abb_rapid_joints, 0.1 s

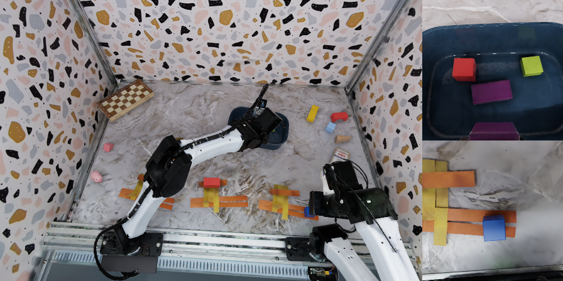R joints 11 35 42 -80 5 15, 108 -298 135, 28 -3 -96, -9 -100 1, 57. L joints -54 129 109 -31 -28 -31, 400 -117 129, 70 -18 -69, -24 -97 1, 29. Camera -143 18 893, 54 3 -84, 3 -100 -2
T_ROB_R: MoveAbsJ [10.9,35.2,41.6,-80.4,4.6,15.4], vmax, fine, tool0;
T_ROB_R: g_MoveTo 56.6;
T_ROB_L: MoveAbsJ [-54.4,128.9,108.8,-30.9,-27.7,-30.9], vmax, fine, tool0;
T_ROB_L: g_MoveTo 28.9;

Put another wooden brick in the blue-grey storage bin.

T_ROB_R: MoveAbsJ [8.9,32.6,41.5,-83.4,3.3,12.0], vmax, fine, tool0;
T_ROB_R: g_MoveTo 55.9;
T_ROB_L: MoveAbsJ [-54.7,131.8,113.7,-33.9,-30.0,-31.4], vmax, fine, tool0;
T_ROB_L: g_MoveTo 18.0;
